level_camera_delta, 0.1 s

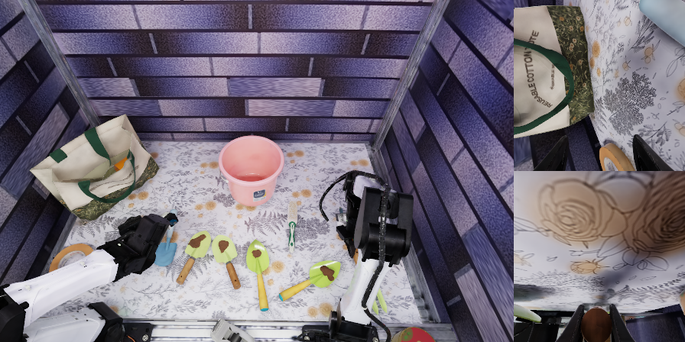R 306 850 370, 11 88 -47, 98 -1 20, 22. L -369 779 421, -47 52 72, 32 86 -40, 59. Camera 881, 0 77 64, 100 0 0

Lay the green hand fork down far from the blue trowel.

R499503489494500501478 L499495502502499500501
